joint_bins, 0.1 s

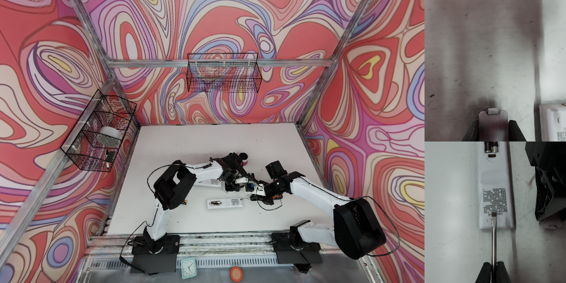R joints 20 73 35 -39 -34 -65, 179 -138 69, 0 60 -80, 100 -2 -2, 4. L joints -50 118 79 -30 18 39, 254 -75 29, -2 -44 -90, -100 2 1, 25. Camera -141 57 891, 64 -1 -77, -2 -100 -1

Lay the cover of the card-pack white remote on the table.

128 128 128 128 128 128 0 128 128 128 129 129 128 66
